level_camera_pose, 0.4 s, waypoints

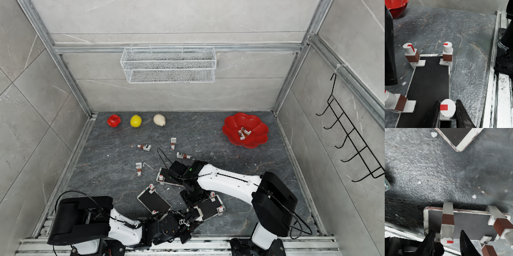R 8 807 285, 0 100 0, 86 0 51, 31. L 24 828 216, 82 43 38, 42 1 -91, 17. Camera 879, 0 76 65, 100 0 0
R502702321500600500586500551031 L506707304582543538542501409017

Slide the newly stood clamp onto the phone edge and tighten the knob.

R502701321501600500576499565032 L508708307568544558562507422000
